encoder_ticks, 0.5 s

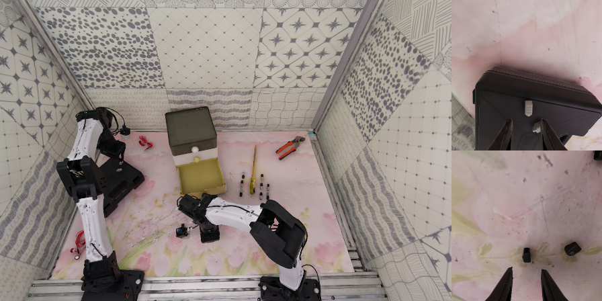R joints 61 108 71 -53 1 -42, 166 -17 39, 0 0 -100, 98 21 0, 31. L joints 13 141 140 -89 -1 30, 458 416 104, -1 1 -100, -28 -96 0, 31. Camera -91 -79 908, 61 2 -79, 4 -100 1
2738,3273,2856,1447,2064,1568,31,2198,3651,3645,1034,2037,2388,31

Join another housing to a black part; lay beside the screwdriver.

2738,3286,2844,1471,2065,1568,32,2196,3636,3586,1079,2037,2383,32
